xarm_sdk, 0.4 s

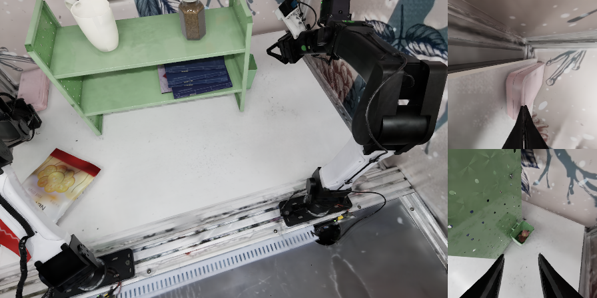R 427 -324 224, 71 43 -55, 51 -86 -1, 50. L 592 488 37, 88 10 -46, 46 4 89, 3. Camera -126 7 714, 47 -15 -87, -29 -96 0
right.set_servo_cartesian([427.1, -323.7, 224.1, -179.4, -56.4, 30.1])
right.set_gripper_position(463)
left.set_servo_cartesian([591.9, 488.5, 37.1, 117.4, -0.5, 96.1])
left.set_gripper_position(24)

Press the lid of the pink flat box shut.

right.set_servo_cartesian([427.2, -323.7, 224.3, -179.4, -56.4, 30.1])
left.set_servo_cartesian([580.8, 489.6, 64.9, 118.7, 0.0, 96.6])
left.set_gripper_position(28)
